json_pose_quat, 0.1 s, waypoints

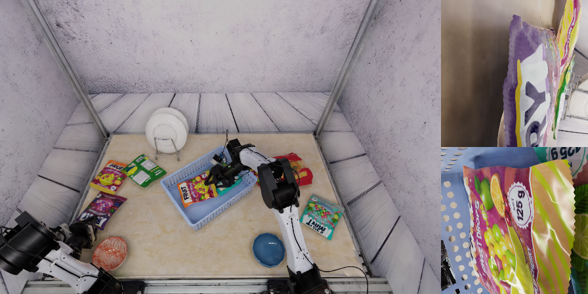R 396 -10 52, -22 77 -60, 13 -59 -80, 46. L 248 452 24, 90 -11 -42, 42 -3 91, 22. Camera -134 -54 893, 66 0 -75, -1 -100 -1
{"right": {"position": [0.396, -0.010, 0.052], "rotation": [0.441, -0.888, -0.107, 0.072], "gripper": 0.046}, "left": {"position": [0.248, 0.452, 0.024], "rotation": [0.404, 0.626, 0.566, 0.353], "gripper": 0.022}}

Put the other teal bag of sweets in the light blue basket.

{"right": {"position": [0.390, -0.050, 0.091], "rotation": [0.394, -0.909, -0.124, 0.053]}, "left": {"position": [0.244, 0.450, 0.043], "rotation": [0.404, 0.624, 0.568, 0.354], "gripper": 0.000}}
